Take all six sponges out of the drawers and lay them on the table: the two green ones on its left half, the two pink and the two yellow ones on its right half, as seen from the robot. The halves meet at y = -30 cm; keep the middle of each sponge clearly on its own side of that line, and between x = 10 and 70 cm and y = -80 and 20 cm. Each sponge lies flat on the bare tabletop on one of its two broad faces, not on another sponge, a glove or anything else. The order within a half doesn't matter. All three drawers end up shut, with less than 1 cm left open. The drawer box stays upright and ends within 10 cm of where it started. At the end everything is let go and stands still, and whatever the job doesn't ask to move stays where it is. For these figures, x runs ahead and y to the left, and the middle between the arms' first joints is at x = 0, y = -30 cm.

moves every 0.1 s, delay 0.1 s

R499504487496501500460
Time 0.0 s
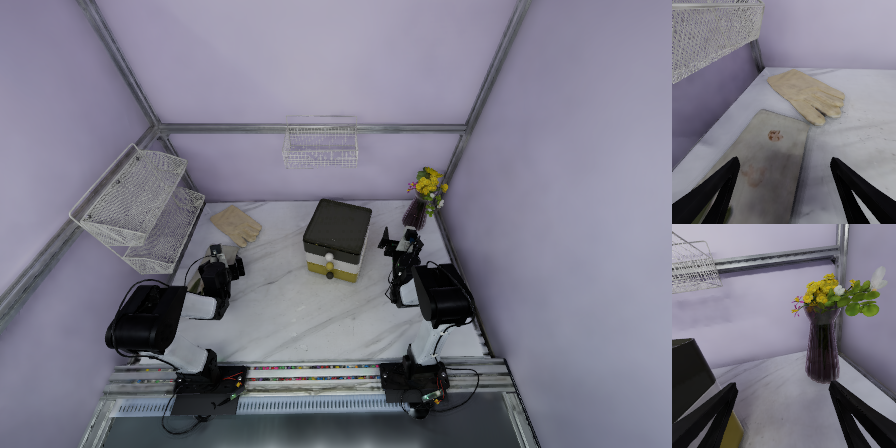C550 R561679394512494599599513489094 L397702378469537587595511529095

R499508475491502500460
R495513452484503502478
R492512438481504503500
R490517431480506504500
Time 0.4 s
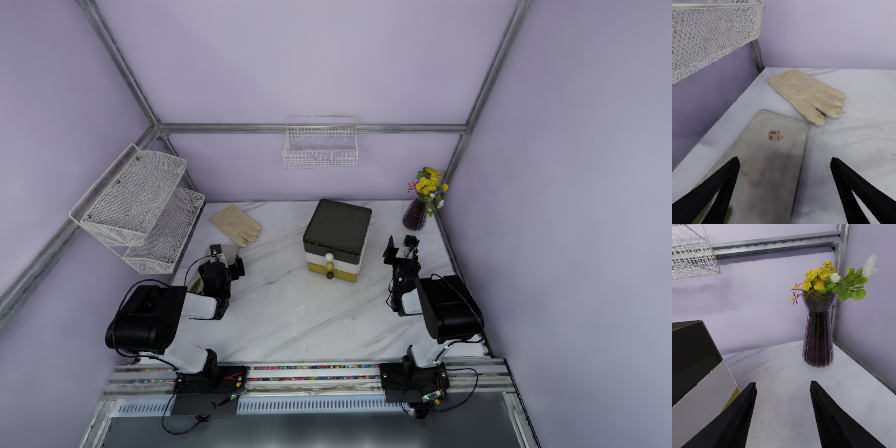C550 R558680382511505599599513488054 L397702378469537587595511529095

R492527431477508504500
R492536435476510503500
R493538436477512501500
R488537440481513500500
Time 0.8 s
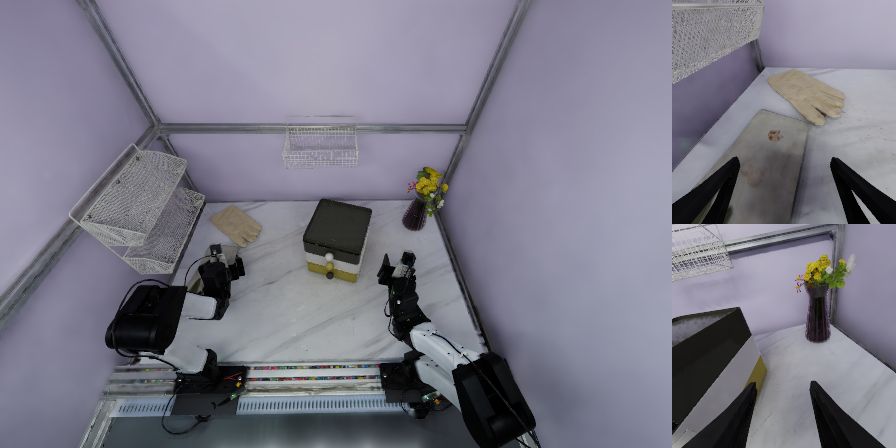C550 R547681359509519598597519487054 L397702378469537587595511529095

R485534443484515500500
R476530453488513499500
R469520463493512500500
R461515475496511499500
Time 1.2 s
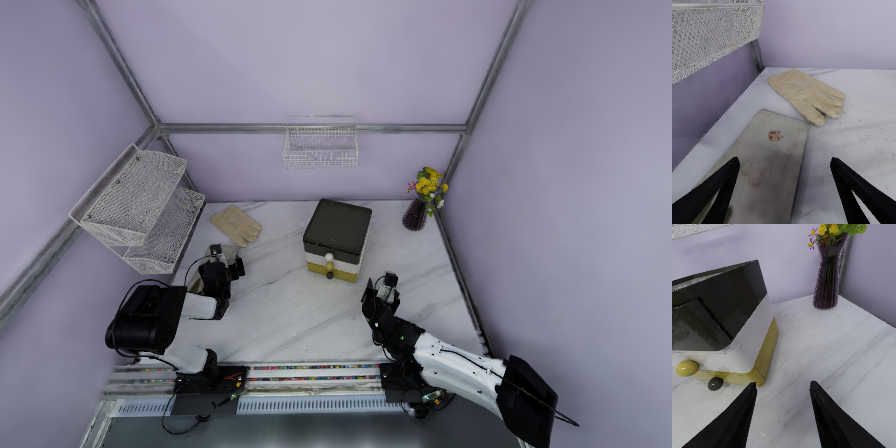C550 R533691345508534594598515487054 L397702378469537587595511529095

R453515481497509499500
R445516491498508497500
R439516498499505495500
R436518511501503493500
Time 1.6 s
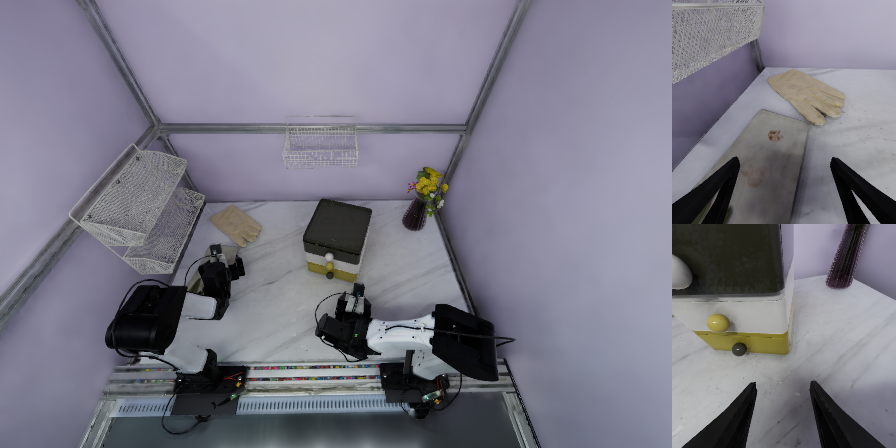C550 R508701341513542590599505484054 L397702378469537587595511529095

R435518520502501491500
R452513524503501493500
R467508524503501495500
R488499517504502497500
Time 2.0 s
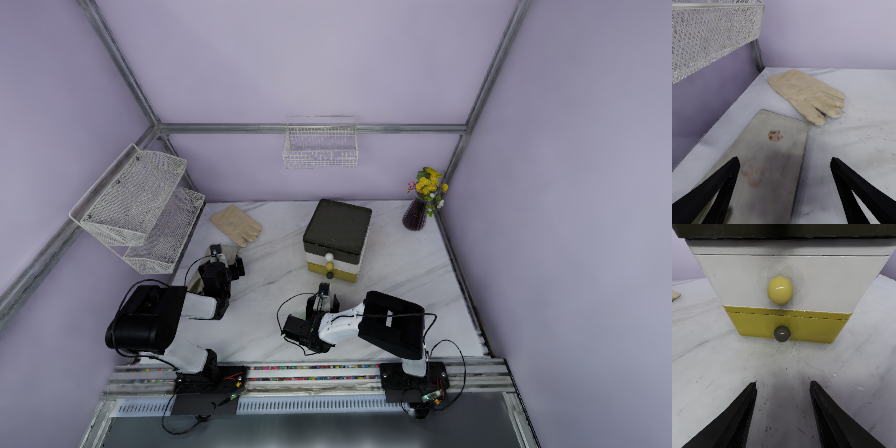C550 R491709347514543589599500484054 L397702378469537587595511529095

R497496511503502497500
R500494505503501497500
R501494504503501497500
R501494503503501497500
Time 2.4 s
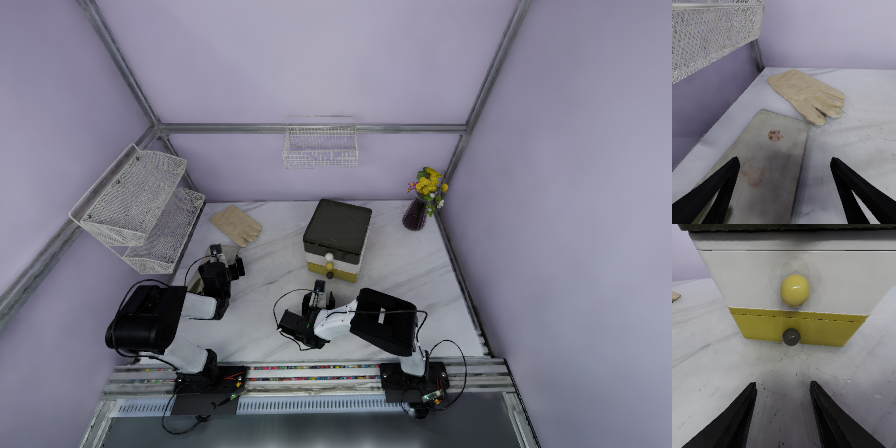C550 R491709348515543589599500484054 L397702378469537587595511529095

R501494503503501497500
R502495503503501497500
R503496502502501497500
R504498501501501497500
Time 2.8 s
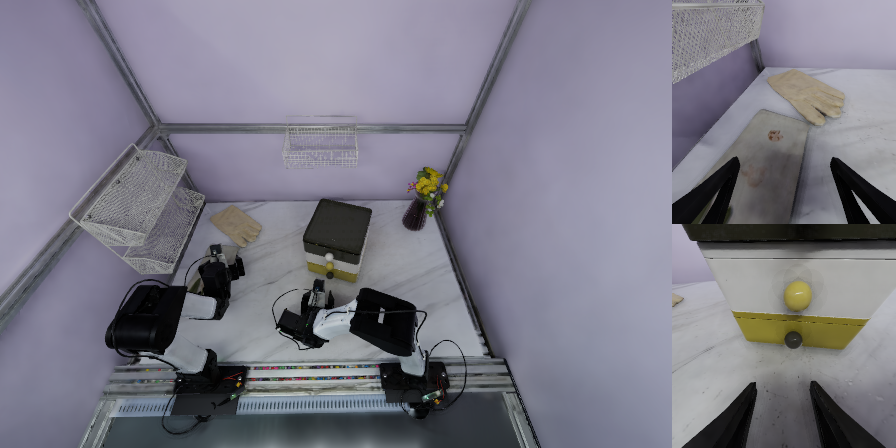C550 R490708349515541590599500483054 L397702378469537587595511529095

R503499501
R502500501
hold
hold
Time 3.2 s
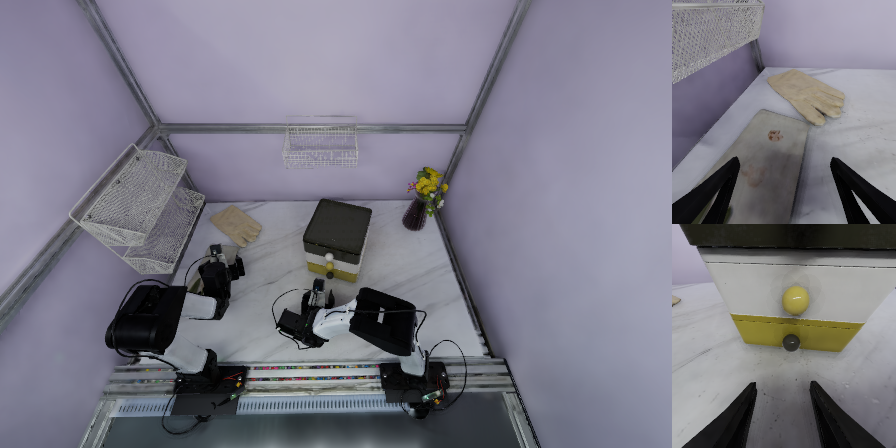C550 R491707349517540590598498483054 L397702378469537587595511529095

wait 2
R498503507501499502500
R496506515502498503500
R499510529503497503500
R503513539504497502500
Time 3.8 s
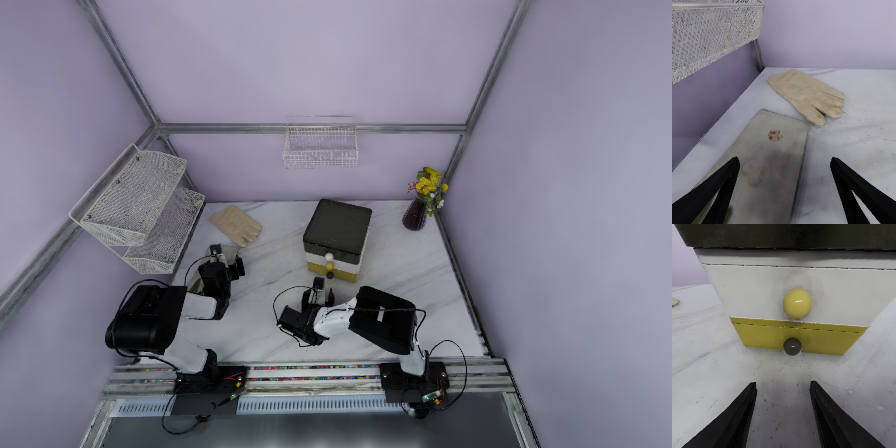C550 R491708353517538591598499482054 L397702378469537587595511529095

R506512538503497502500
R504509533501497502500
R502505523500497503500
R502505517500498503500
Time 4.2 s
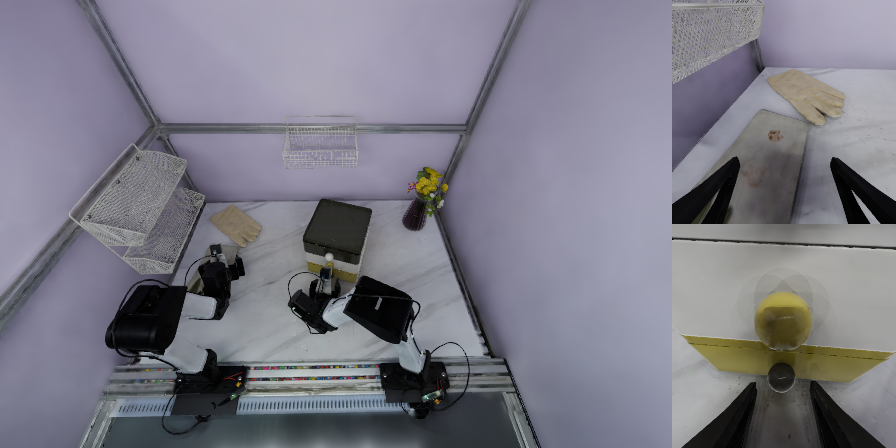C550 R497712365521535591598496479054 L397702378469537587595511529095

R500506509499497503500
R498506503499497502500
R496505501499497503500
R497504501499497503500
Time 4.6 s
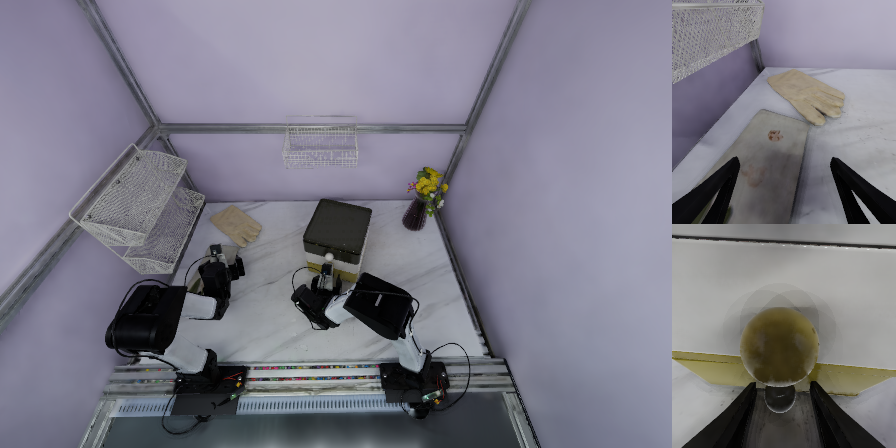C550 R498712367521535591598495479054 L397702378469537587595511529095

R496504501499498504466
R497504501499498504466
R497503501499498504482
R498503500499498503492
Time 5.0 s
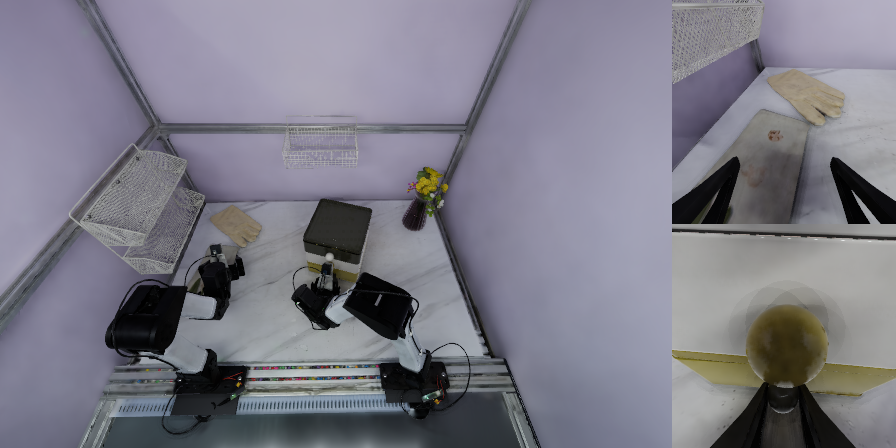C550 R498712367520535591598496480029 L397702378469537587595511529095

R498503500499499502492
R498503500499499502492
R499504487498501502490
R501506474497503501490
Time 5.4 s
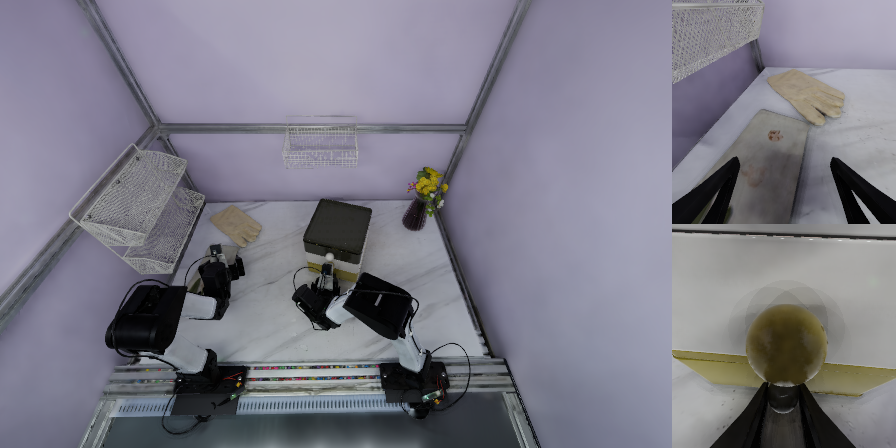C550 R498712367520535592598496481029 L397702378469537587595511529095

R500507455494504500490
R501508439491505500490
R500508431487504501490
R499507428484504501490
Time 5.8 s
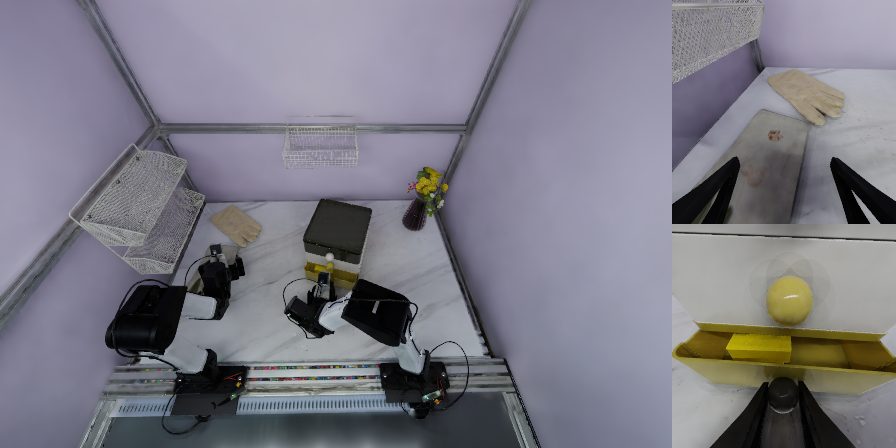C550 R493712352521538590598496479029 L397702378469537587595511529095

R497507429482504502490
R494506431481504503490
R489506444486502503490
R484504458491499503490
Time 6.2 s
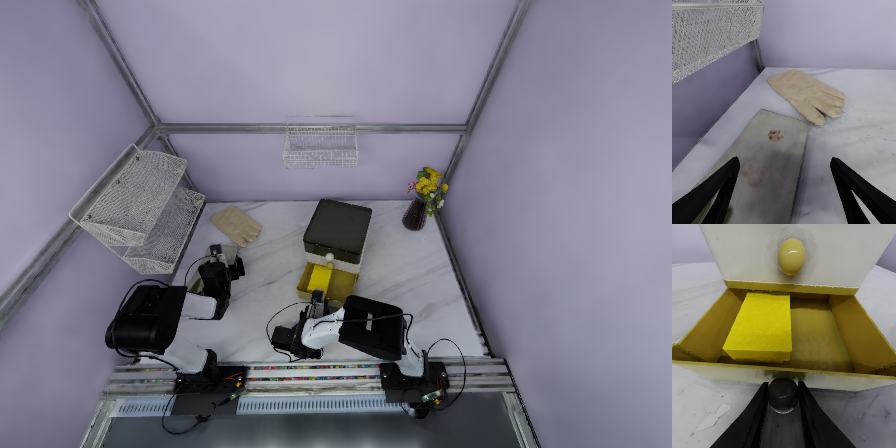C550 R488714334519551584598496480029 L397702378469537587595511529095

R488501475495500502490
R492499486497500502490
R493499490
R494499492
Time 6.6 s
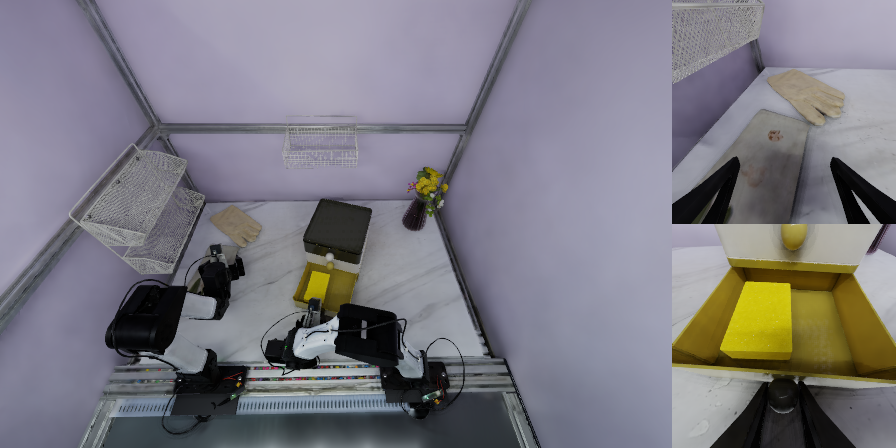C550 R487714331519553583598497480029 L397702378469537587595511529095

R493499492
R493498492
R494499493
R495499496
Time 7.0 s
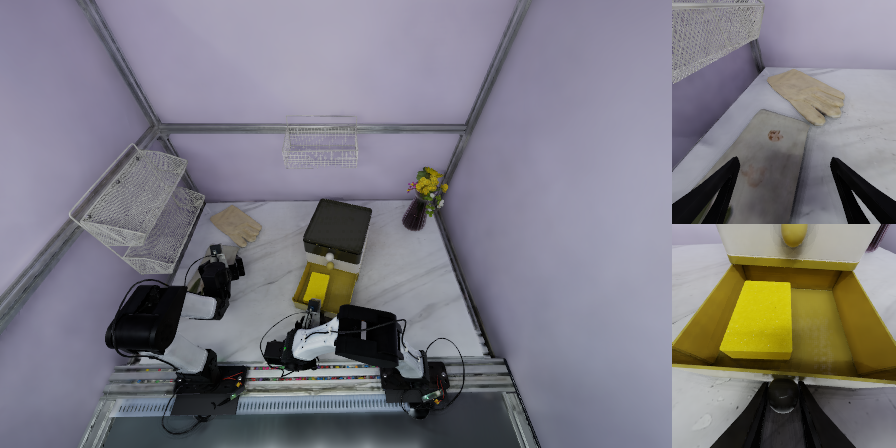C550 R487714329519555582598497480029 L397702378469537587595511529095

R496499498
R497499499
R497499499
R497499500
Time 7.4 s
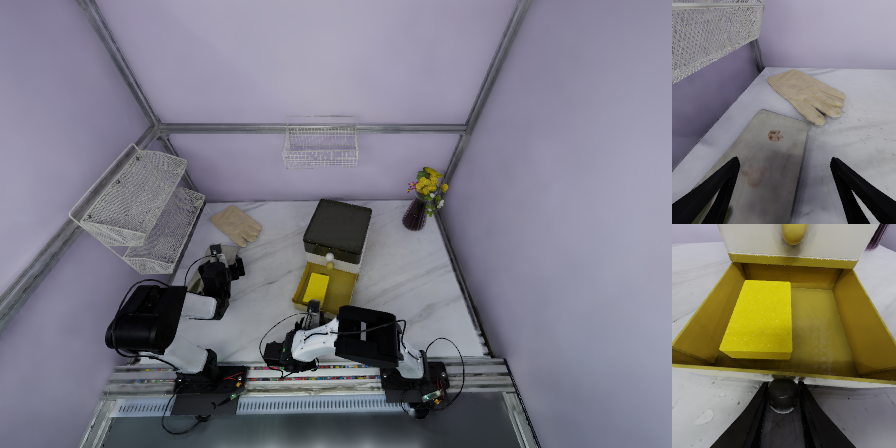C550 R487714329519555582598497480029 L397702378469537587595511529095

R497499500
R497499500
R497499500
R497499500501499501514
R497499500501499501512
R499498501501499500508
R509497504502500495500
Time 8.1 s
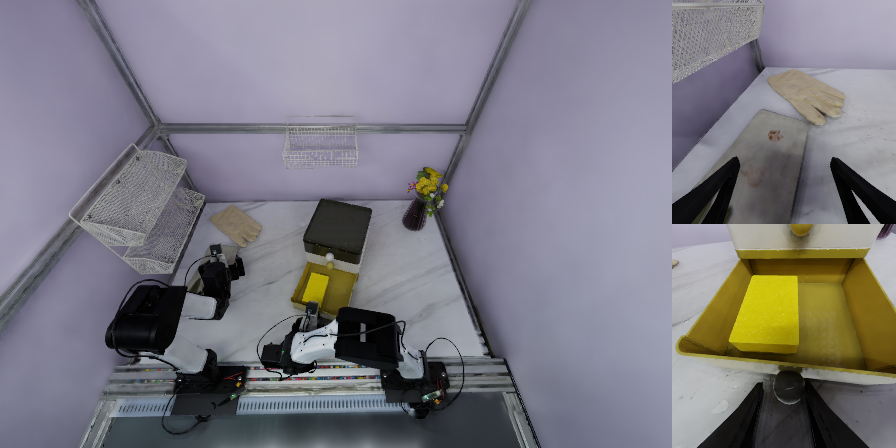C550 R483715328514556581598503481040 L397702378469537587595511529095

R511496505502501494500
R510496504502500494500
R512489498497500491540
R514482492492499488540
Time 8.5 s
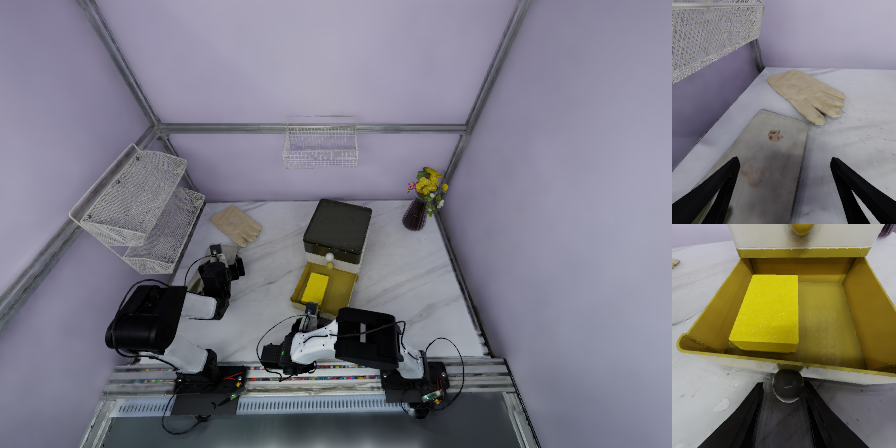C550 R484714327516557581598499481068 L397702378469537587595511529095

R507469497481497489531
R499458502471495492510
R490453524471494504505
R485457539474494513500
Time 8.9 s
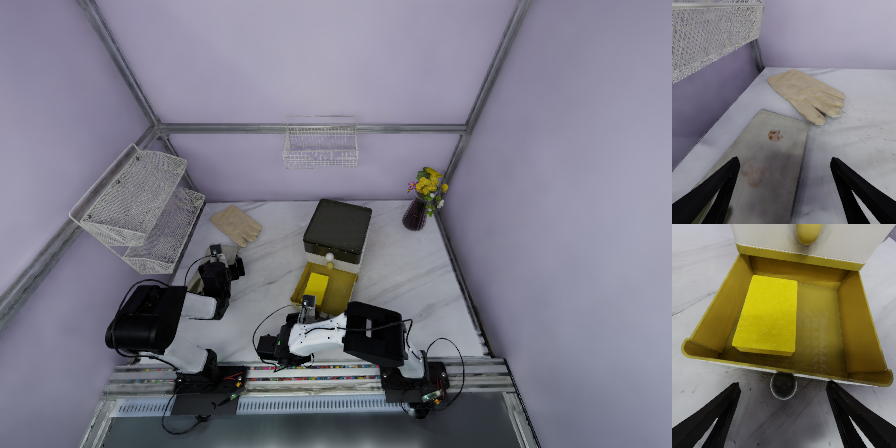C550 R483705330517570569598493483088 L397702378469537587595511529095

R496471538482497512500
R499481531489500509500
R497488514493499506500
R493489503496497506500
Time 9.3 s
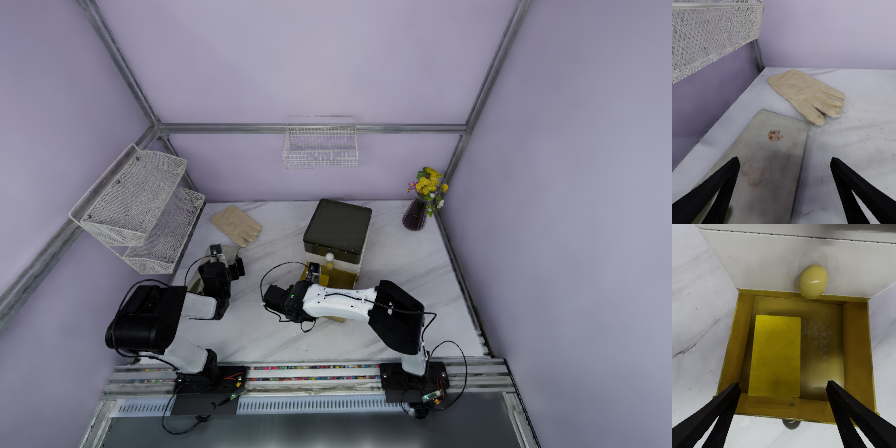C550 R485699343514580558598498479088 L397702378469537587595511529095

R493490498498497505500
R494490498499498505500
R494490499500498505500
R494490500500499505500
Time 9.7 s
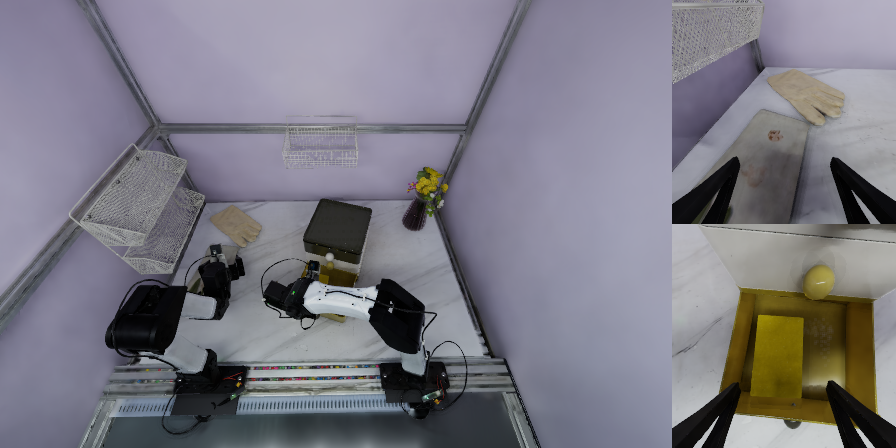C550 R484699343513582556598498481088 L397702378469537587595511529095

R495490500500499505500
R496492500501499504500
R497494500
R498498500
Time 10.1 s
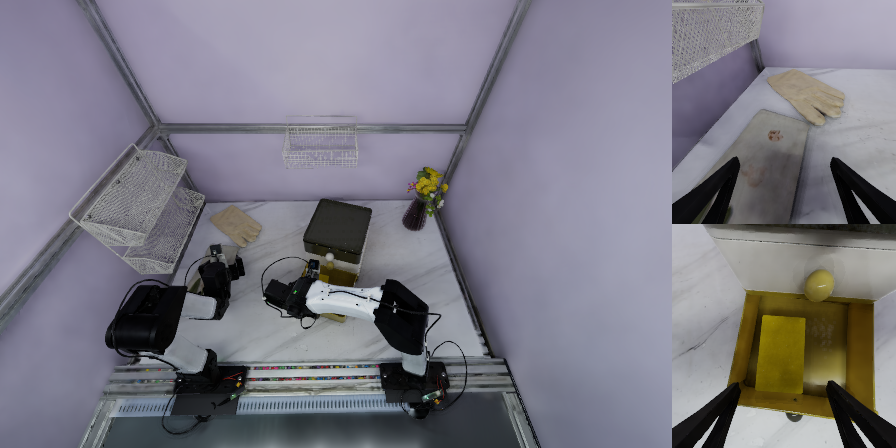C550 R483696343509582557598501482088 L397702378469537587595511529095

hold
hold
hold
hold
R501502500
hold
hold
R501502500
R501502500
R501502500
R501502500
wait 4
R496513507500501500500
R492524514500502502500
R494533516499503501500
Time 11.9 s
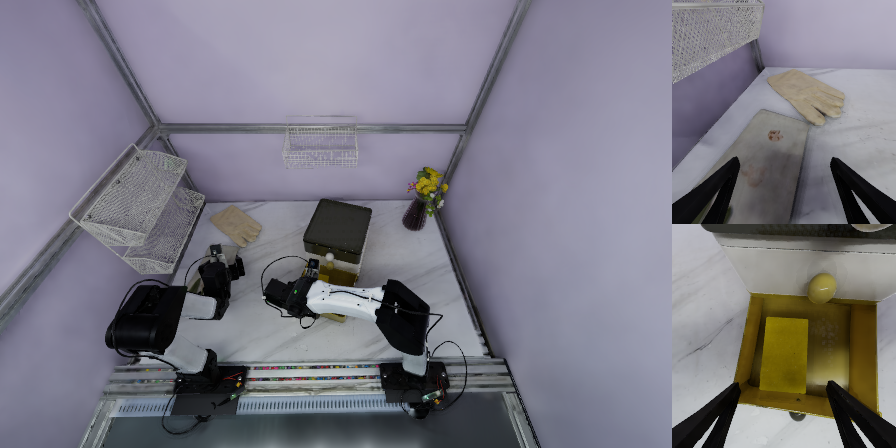C550 R481698344508581557598503482088 L397702378469537587595511529095

R499538516498504500500
R504533513498503498500
R505529509498502498500
R504520505
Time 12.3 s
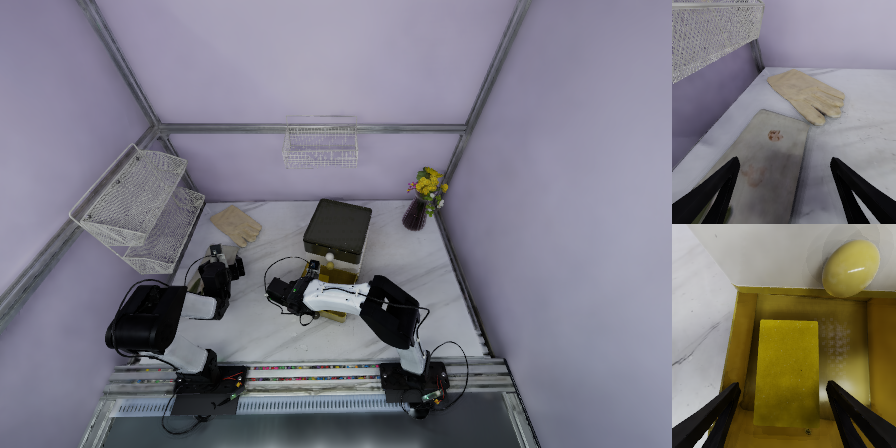C550 R483708348512582556598501478088 L397702378469537587595511529095

R502513502
R500508501
R500506501
R501506500
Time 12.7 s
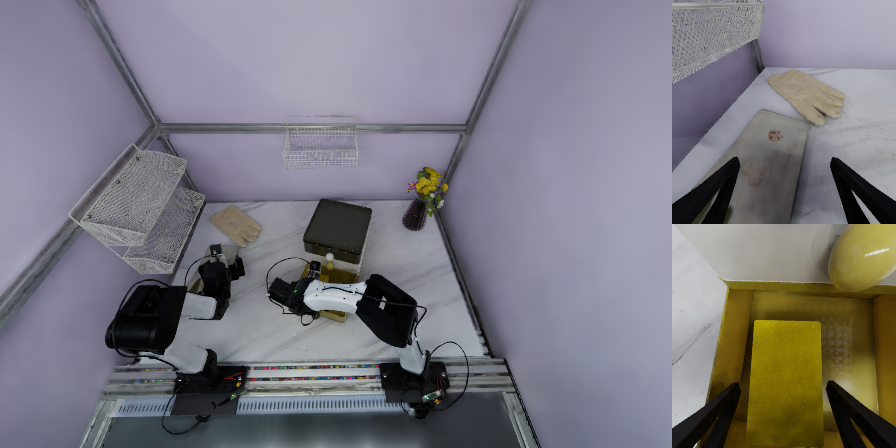C550 R483709349512582557598501478088 L397702378469537587595511529095

R501506500
R502506500498500499460
R501505499498500499460
R500502499499500500460
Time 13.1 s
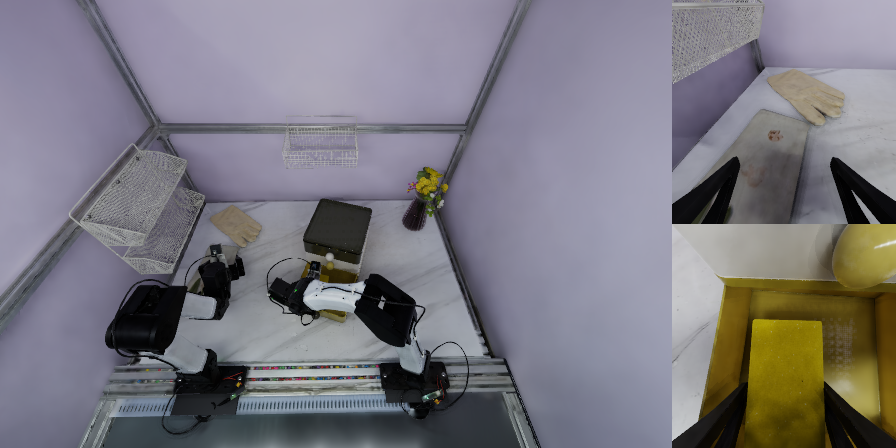C550 R483710349512582556597500478056 L397702378469537587595511529095

R500501499499500500460
R500500499500500500460
R500500500500500500460
R499490497497502498490
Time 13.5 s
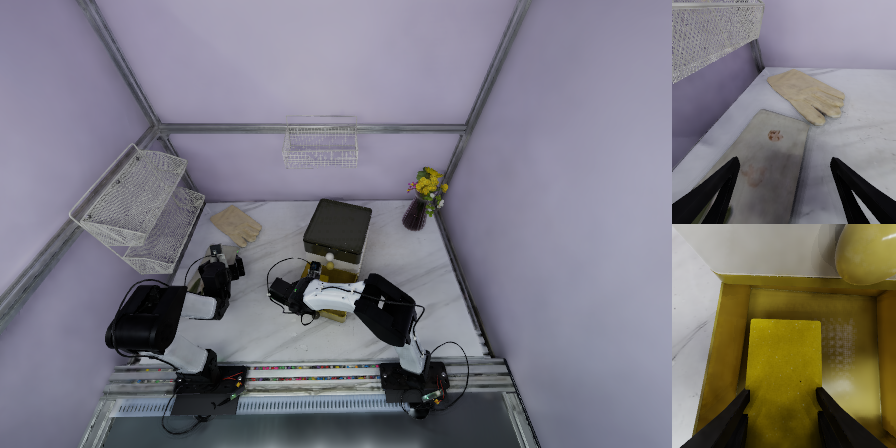C550 R483711349512583555598500478056 L397702378469537587595511529095

R497481494495503497490
R494464482490511501490
R495452470486518505490
R498455471488516508490
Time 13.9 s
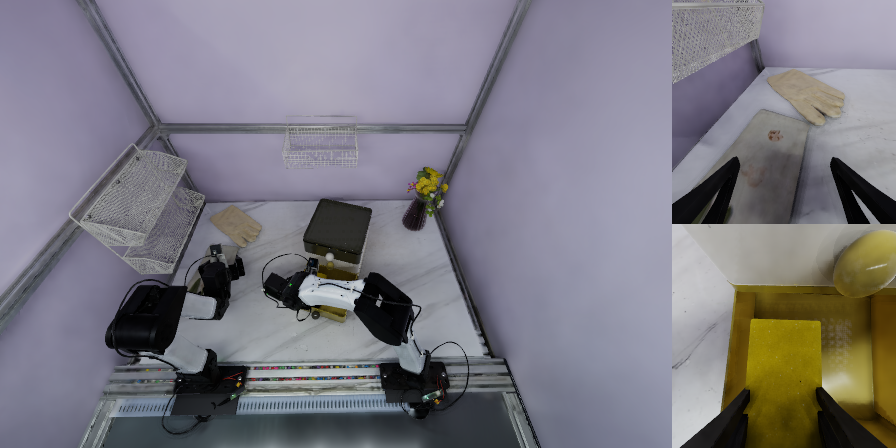C550 R478700347512587548595504469055 L397702378469537587595511529095

R501465476492512509490
R508482483495507504490
R506483489497505503490
R503482493499503504490
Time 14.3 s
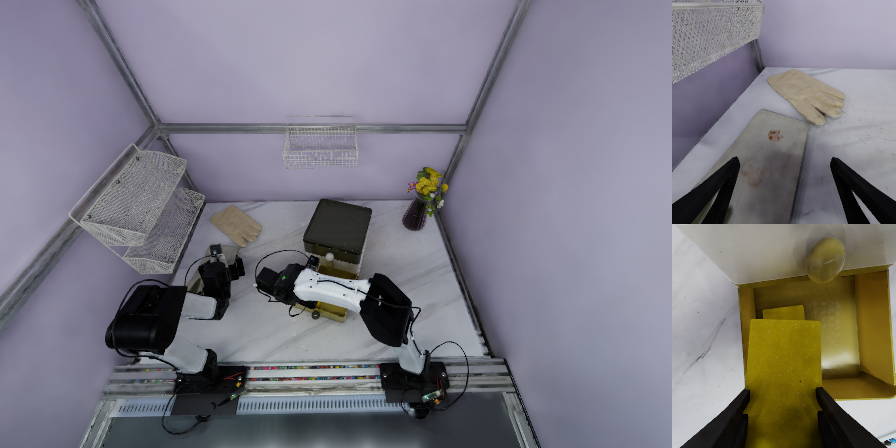C550 R479698342514590541592503462055 L397702378469537587595511529095

R501482495501502504490
R500481497501501504490
R500481497502501504490
R499483498502500504490
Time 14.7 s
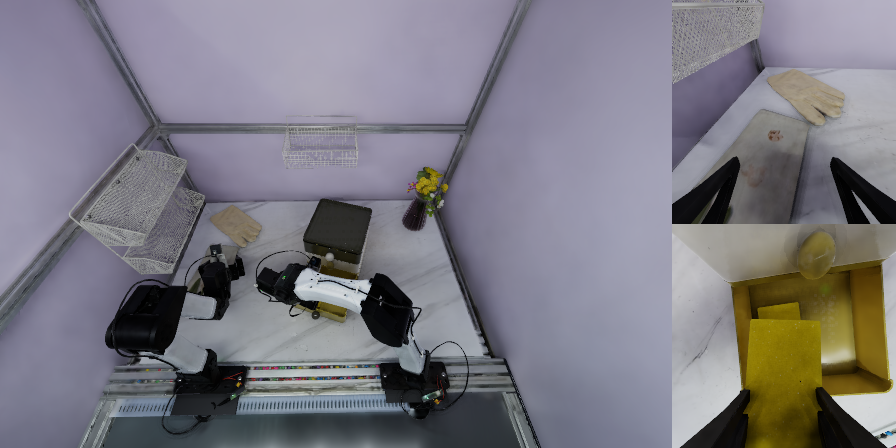C550 R480695342513590541592505461055 L397702378469537587595511529095

R498488499501500503490
R499495500
hold
R501503500
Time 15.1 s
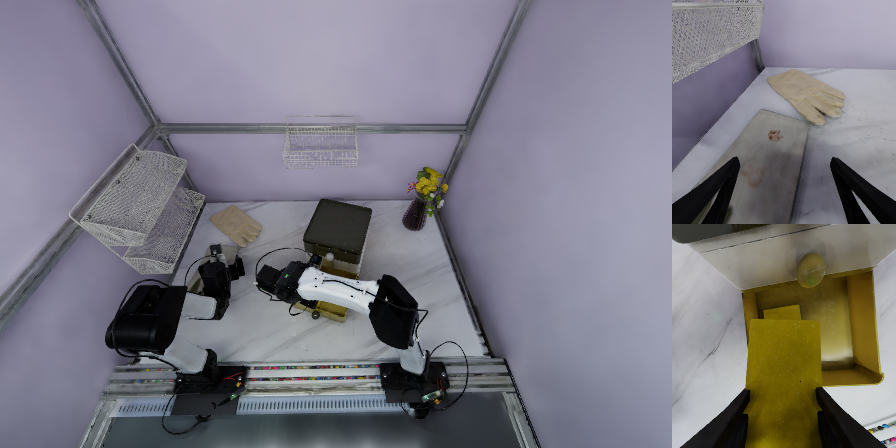C550 R479693341510590541592507461055 L397702378469537587595511529095

R501503500
R500503500
R500503500
R500503500
R500503500
R500503500
R500503500
R500503500
R500503500
R500503500
R500503500
R501503500
R500503500
R500502500
R507499501502492500490
R513495502503484500490
R532487500505473501490
R541471500508465505490
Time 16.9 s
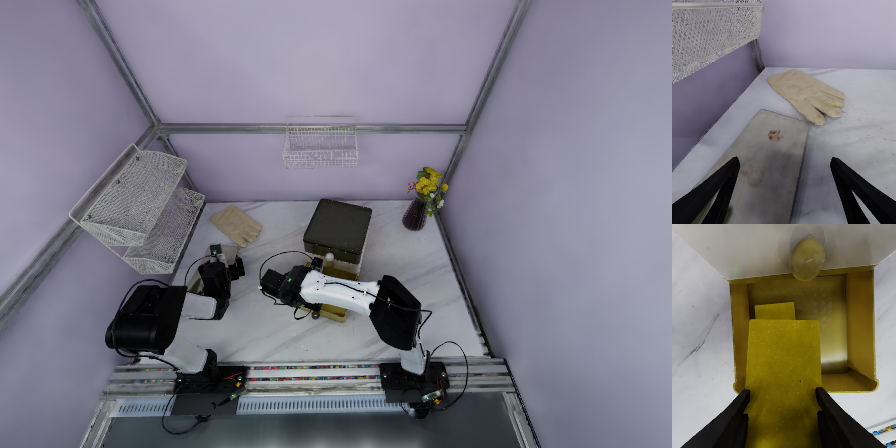C550 R488696339509591542597502475055 L397702378469537587595511529095

R551467500509461507490
R552471499510458506490
R549484498509457504490
R547493496508455502490
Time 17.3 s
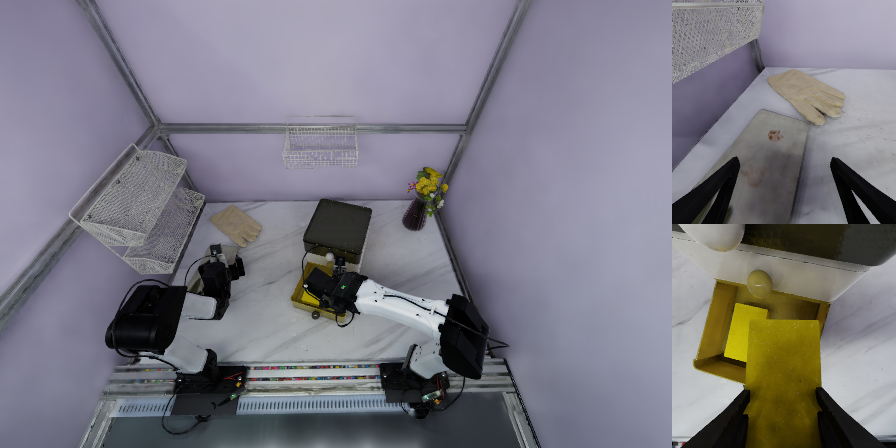C550 R508691337492589545600506505055 L397702378469537587595511529095

R540499496508455502490
R535501496509454503490
R528505498510454503490
R524508500512454503490
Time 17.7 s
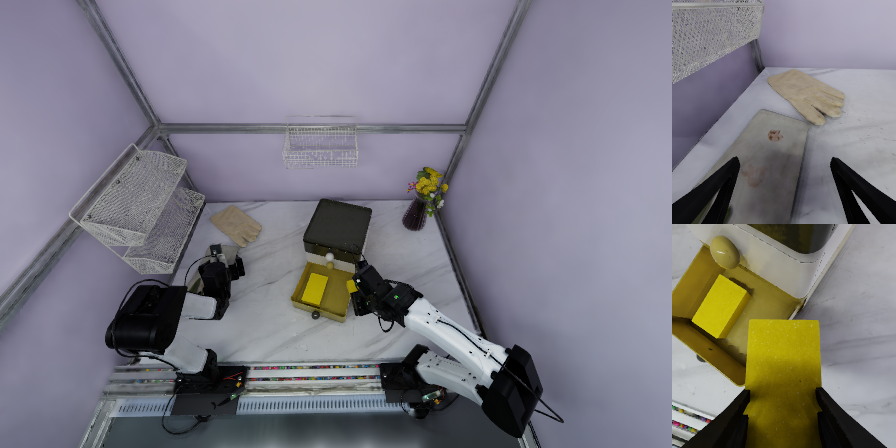C550 R530695335476588541591506541055 L397702378469537587595511529095

R519513504514455503490
R516517507516456503490
R514524512517459501490
R512529516518463500490
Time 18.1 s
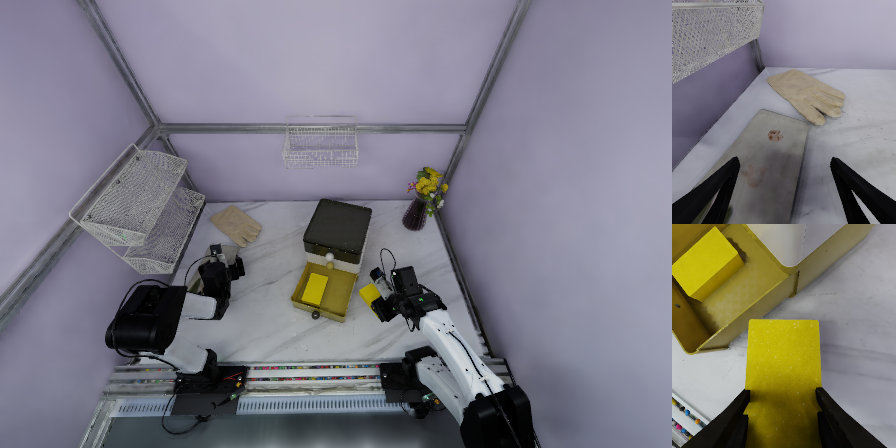C550 R540704335466587536578504563055 L397702378469537587595511529095

R507528516515473501490
R503525516512483501490
R499517512510490502490
R497515508506495503490
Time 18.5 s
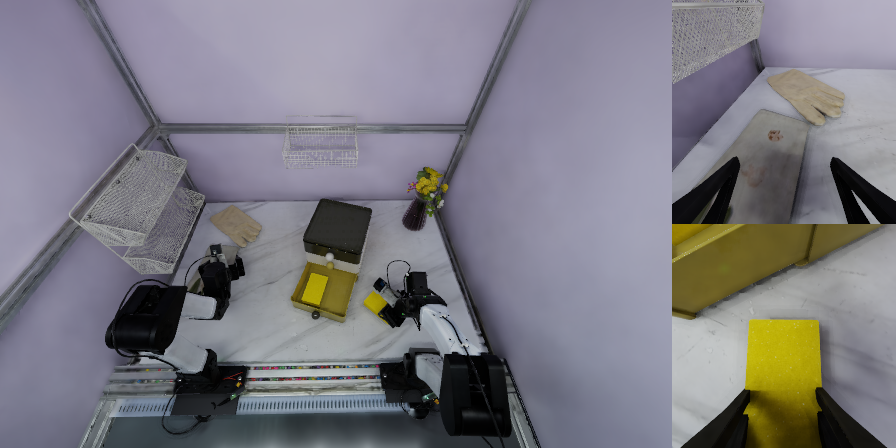C550 R544717335461587530566503575055 L397702378469537587595511529095

R497507507505497503490
R497503505504498502490
R499503501
R500503500
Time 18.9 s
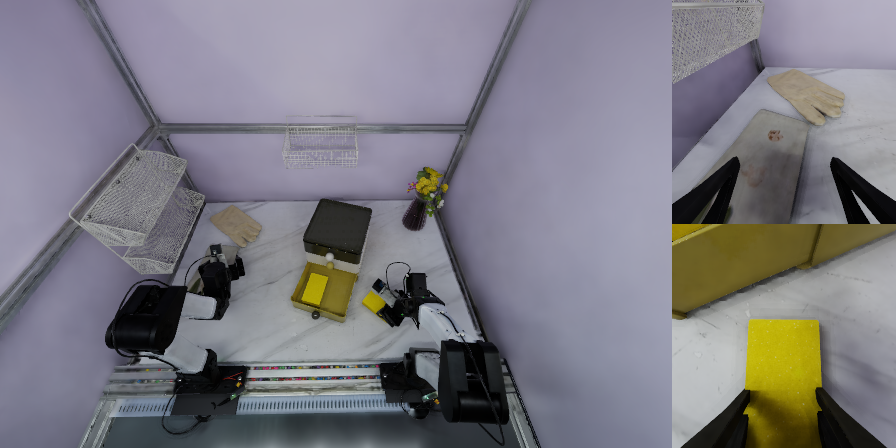C550 R543718337458585533564502577055 L397702378469537587595511529095

R500502499501500501536
R500502499501500501536
R500502499501500501530
hold
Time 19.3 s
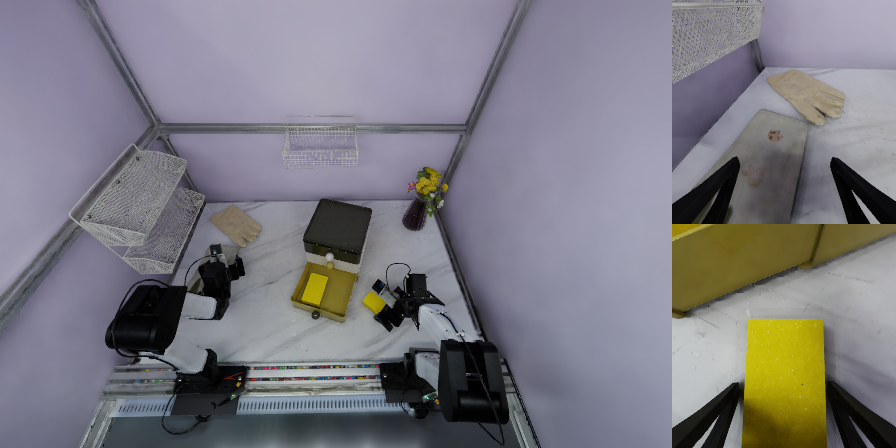C550 R544719337458584534563501577089 L397702378469537587595511529095

hold
R499500498
R499500498
R499500498
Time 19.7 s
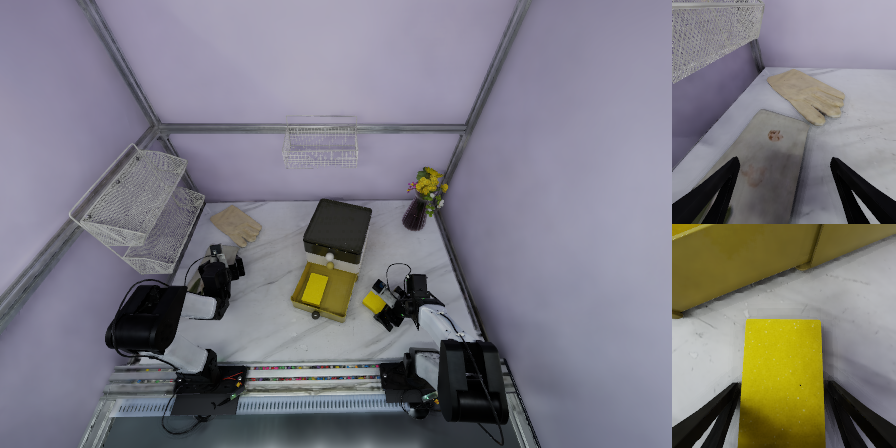C550 R544719337458584534564500577089 L397702378469537587595511529095

R499500498
R499500498
R499500498
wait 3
R500492491496499500500
R501484484493498500500
R502469481494492498500
R502456486498486497500
R490453498506472491495
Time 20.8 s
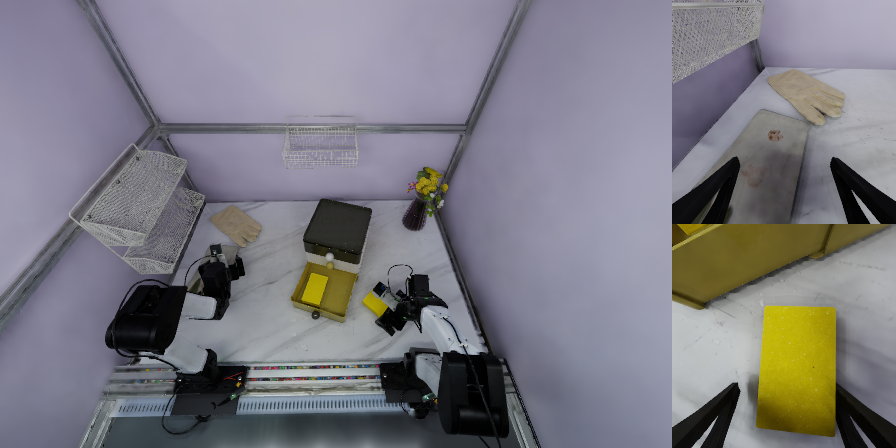C550 R544713332458587527561505579089 L397702378469537587595511529095

R478459503510461486495
R463470503510454484500
R459476505510454482500
R455479508511455483500
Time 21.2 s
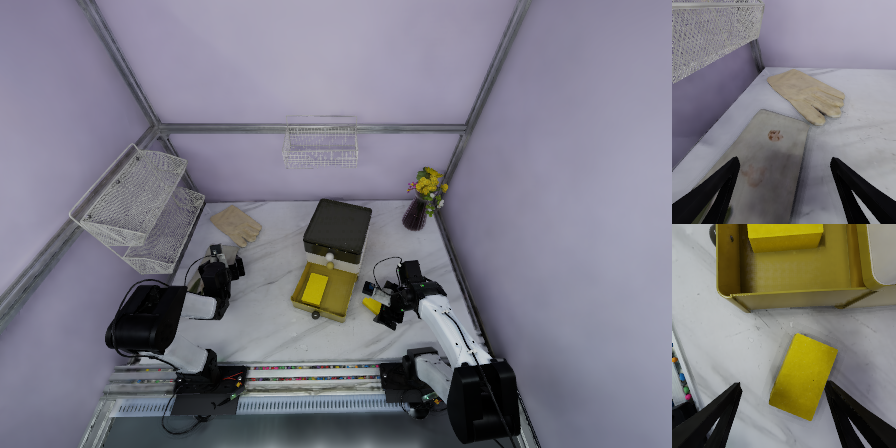C550 R534703331459590514522495597085 L397702378469537587595511529095

R453479511512455483500
R450481514513454484500
R448482515513453485500
R448485517513452486500
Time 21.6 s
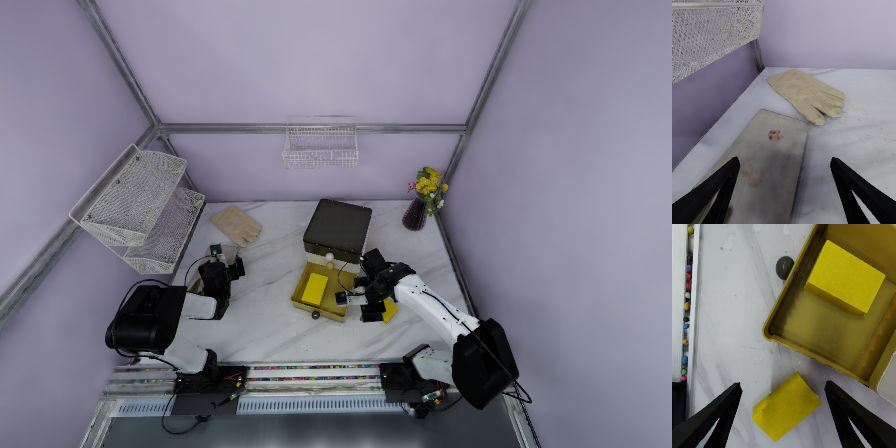C550 R514697332470595502465487593085 L397702378469537587595511529095

R448487519513451486500
R449490523512450486500
R449492525512450486500
R454496528511452487500
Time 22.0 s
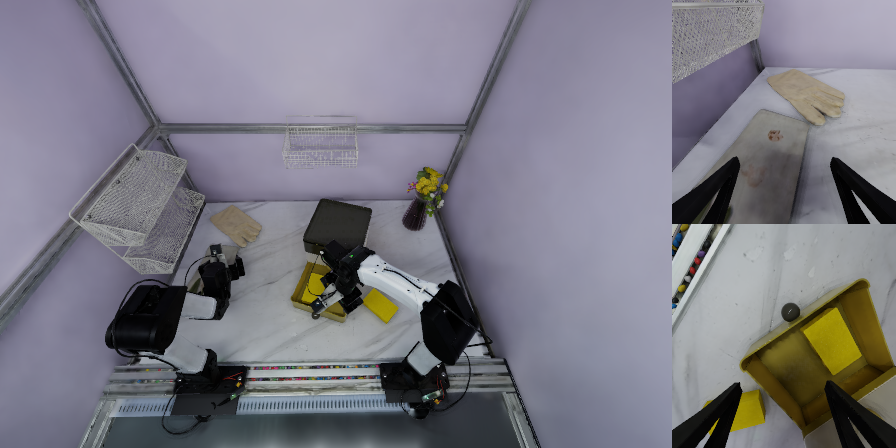C550 R495695339482598499425487564085 L397702378469537587595511529095

R458499530509454487500
R466500528508466491500
R471500524506477495500
R485499513504487497500
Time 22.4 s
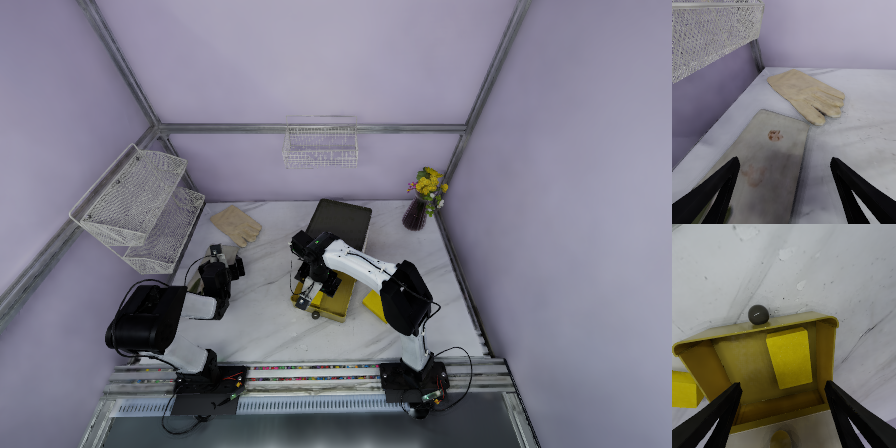C550 R484696347488599500409489539085 L397702378469537587595511529095

R492498507503492498500
R497499504502495498500
R497499503502496498500
R496499504503496499500
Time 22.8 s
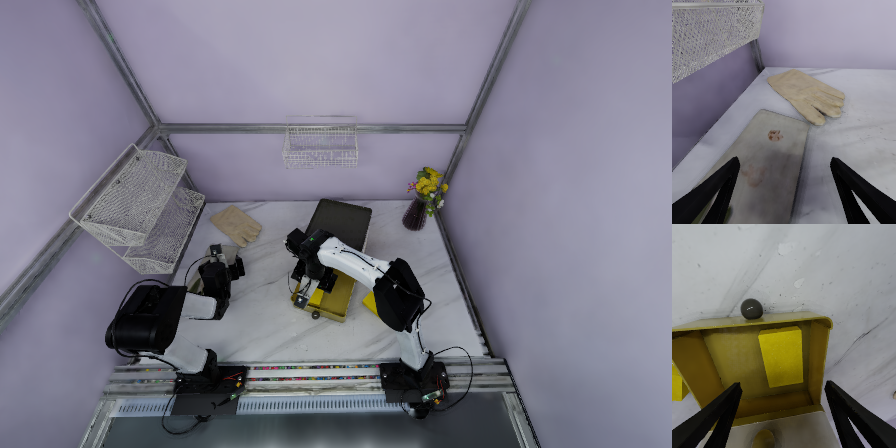C550 R483696347490599500407490535085 L397702378469537587595511529095

R495499505503496499500
R496499504502497499500
R497500503
hold
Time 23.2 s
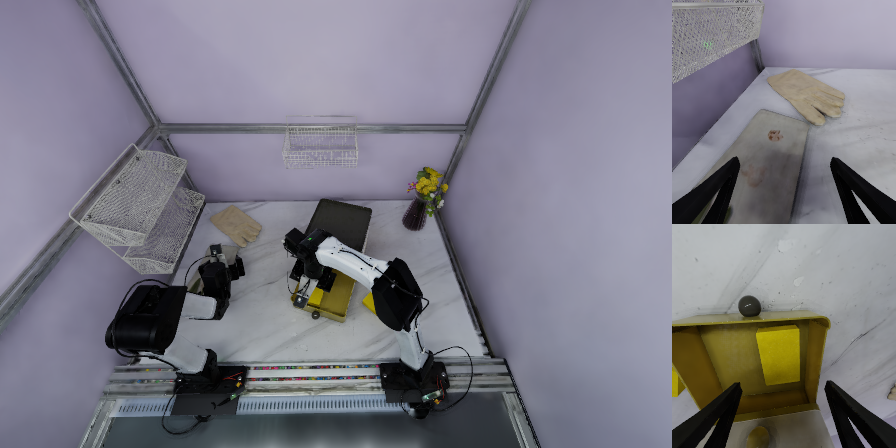C550 R482695348490599502406490533085 L397702378469537587595511529095

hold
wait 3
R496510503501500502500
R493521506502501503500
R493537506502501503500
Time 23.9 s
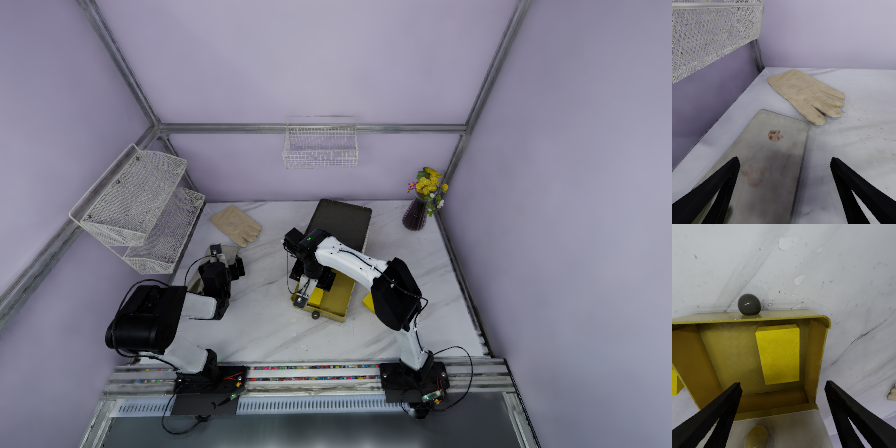C550 R482698349490599502406490532085 L397702378469537587595511529095

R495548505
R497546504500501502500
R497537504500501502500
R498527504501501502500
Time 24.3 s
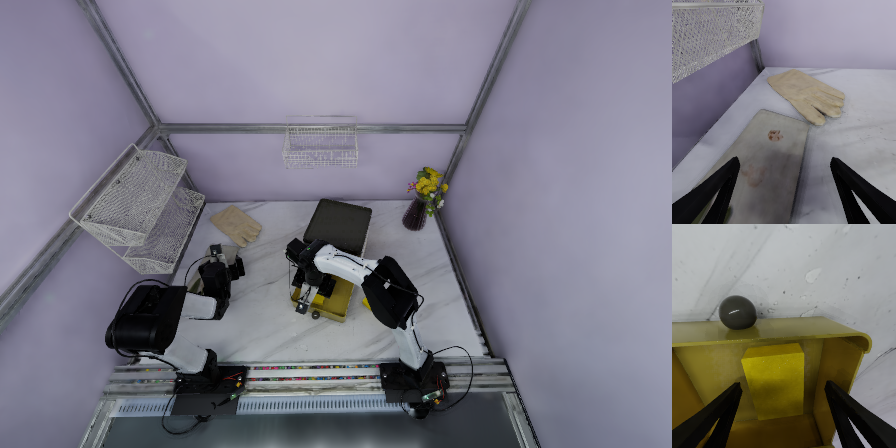C550 R483711348492600501406492532085 L397702378469537587595511529095

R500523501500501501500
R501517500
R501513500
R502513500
